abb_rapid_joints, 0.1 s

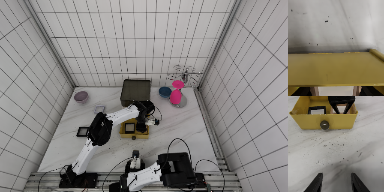R joints 98 109 62 -58 51 110, 91 -21 68, 79 -6 -61, -7 -100 0, 50. L joints -47 138 116 -64 1 46, 322 -54 35, 2 -8 -100, -100 6 -3, 69. Camera -127 -62 902, 65 0 -76, 0 -100 0
T_ROB_R: MoveAbsJ [98.0,108.9,62.0,-58.4,50.5,109.6], vmax, fine, tool0;
T_ROB_R: g_MoveTo 49.9;
T_ROB_L: MoveAbsJ [-47.3,137.5,115.8,-63.9,0.9,45.5], vmax, fine, tool0;
T_ROB_L: g_MoveTo 68.7;

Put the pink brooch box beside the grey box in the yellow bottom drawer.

T_ROB_R: MoveAbsJ [98.3,107.1,60.9,-58.3,50.1,109.1], vmax, fine, tool0;
T_ROB_R: g_MoveTo 50.1;
T_ROB_L: MoveAbsJ [-47.3,138.2,115.5,-64.2,1.0,46.1], vmax, fine, tool0;
T_ROB_L: g_MoveTo 81.5;
